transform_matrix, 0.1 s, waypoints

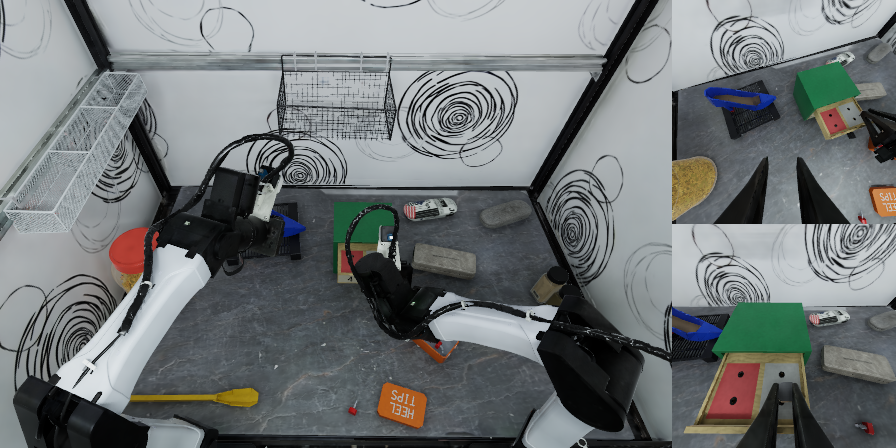R 373 -51 163, 91 -1 -42, -1 -100 1, 15. L 356 176 285, 66 -24 -71, -34 -94 0, 30. Camera -117 58 861, 64 -1 -76, 0 -100 1
right matrix: 0.424 -0.013 0.906 0.373 -0.001 -1.000 -0.014 -0.051 0.906 0.005 -0.424 0.163; gripper: 0.015
left matrix: 0.669 -0.343 0.659 0.356 -0.242 -0.939 -0.243 0.176 0.702 0.003 -0.712 0.285; gripper: 0.030

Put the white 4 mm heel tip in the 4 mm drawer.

right matrix: 0.429 -0.017 0.903 0.370 -0.005 -1.000 -0.016 -0.049 0.903 0.003 -0.429 0.161; gripper: 0.000
left matrix: 0.666 -0.348 0.660 0.357 -0.245 -0.937 -0.248 0.177 0.705 0.003 -0.709 0.284
